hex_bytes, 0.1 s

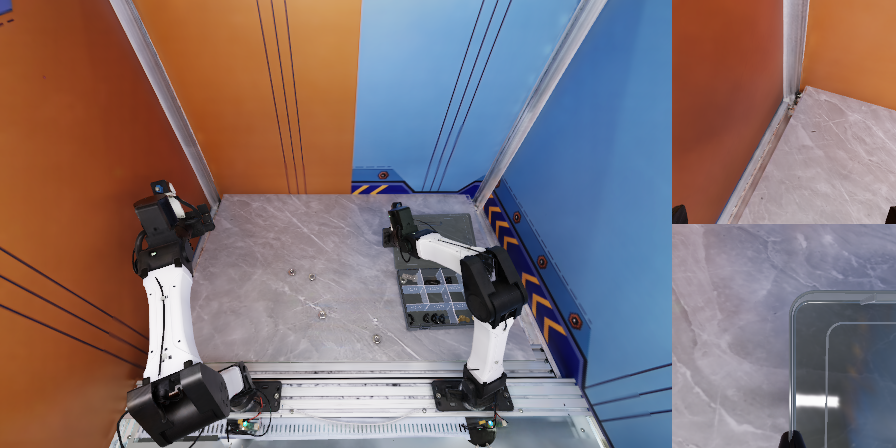R 202 787 615, -3 71 70, 100 0 4, 2. L -401 536 481, -35 43 84, 92 1 38, 95. Camera 875, 0 76 65, 100 0 0

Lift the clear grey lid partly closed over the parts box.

81F7FE78D7F98F37FEFFF800800800800800800023
